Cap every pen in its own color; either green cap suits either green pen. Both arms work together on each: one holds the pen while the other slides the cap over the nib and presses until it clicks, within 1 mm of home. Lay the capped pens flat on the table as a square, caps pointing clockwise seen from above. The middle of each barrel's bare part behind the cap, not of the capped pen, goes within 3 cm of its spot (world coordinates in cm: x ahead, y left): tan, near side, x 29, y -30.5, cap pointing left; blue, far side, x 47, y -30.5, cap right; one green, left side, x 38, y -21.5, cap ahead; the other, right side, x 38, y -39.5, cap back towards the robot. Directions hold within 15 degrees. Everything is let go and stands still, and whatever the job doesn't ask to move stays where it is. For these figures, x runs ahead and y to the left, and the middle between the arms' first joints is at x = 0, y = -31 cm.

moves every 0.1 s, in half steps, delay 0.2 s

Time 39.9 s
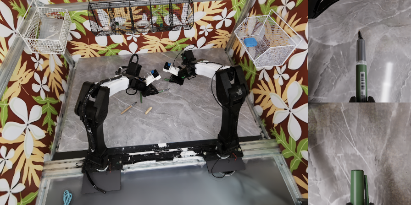C559 R523699410442578523526490596017 L499694384576564507532471410010

R561478440529418501490 L530514523
R554474443528422502490 L530514523
R529472452524436504490 L527514521
R504472456518448505490 L524512522
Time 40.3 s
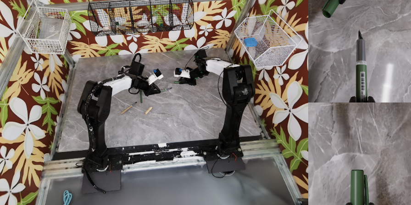C559 R537699404437577511488476596017 L503694385576564507533471410010

R486478464508464506490 L521512519
R479478471504476505490 L517512517
R482478477501486506490 L516510516
R485478482498490506490 L513510516
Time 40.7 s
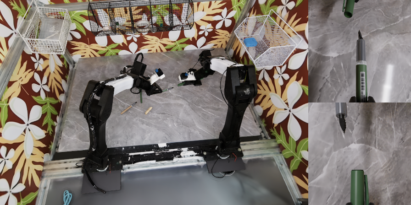C559 R538699401436577506474471592017 L504695386576564507533471410010

R489478485498494506490 L511510515
R490478486498494506490 L511512515
R490478486498496506490 L511512515
R490478486498496506490 L509510511
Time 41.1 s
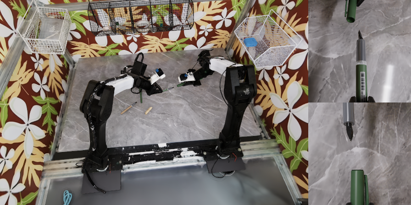C559 R537699401436577506472470591017 L505695387576564507533471410010

R491480489498496506490 L505504506
R494482491 L503500502
R495482497 L502498504
R497484500
